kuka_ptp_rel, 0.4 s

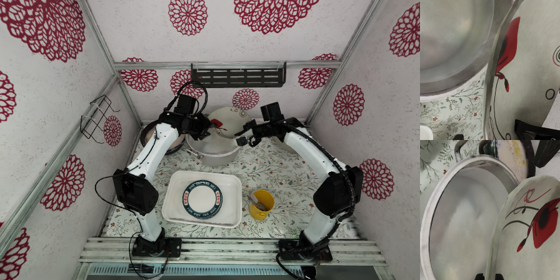R joints 21 104 100 -44 -36 -97, 404 -41 264, 31 74 -60, 59 35 73, 5. L joints -19 103 107 -53 25 -65, 415 83 293, 44 -60 -67, 39 -54 74, 40. Camera -122 61 857, 64 3 -76, 2 -100 -2

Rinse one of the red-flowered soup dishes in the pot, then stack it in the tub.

R: GRIP(0.0)
L: PTP_REL {A1 -0.67, A2 1.36, A3 -0.74, A4 2.39, A5 -0.40, A6 -0.59}
L: GRIP(40.0)
